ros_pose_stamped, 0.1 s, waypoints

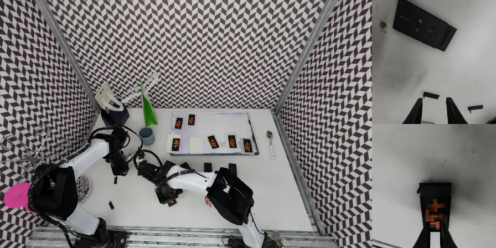R 175 43 30, 1 3 -100, 50 -86 -2, 9. L 271 272 68, 0 1 -100, -87 -50 0, 32. Camera -102 -61 881, 64 5 -77, 6 -100 -2
right_pose: {position: {x: 0.1745, y: 0.0432, z: 0.0305}, orientation: {x: -0.965, y: -0.261, z: -0.009, w: 0.014}}
right_gripper: {position: 0.0092}
left_pose: {position: {x: 0.2713, y: 0.2716, z: 0.0680}, orientation: {x: -0.865, y: 0.501, z: 0.004, w: 0.004}}
left_gripper: {position: 0.0321}

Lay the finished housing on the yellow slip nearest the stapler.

right_pose: {position: {x: 0.1747, y: 0.0412, z: 0.0398}, orientation: {x: -0.965, y: -0.261, z: -0.003, w: 0.005}}
right_gripper: {position: 0.0097}
left_pose: {position: {x: 0.2708, y: 0.2718, z: 0.0675}, orientation: {x: -0.863, y: 0.505, z: 0.004, w: 0.006}}
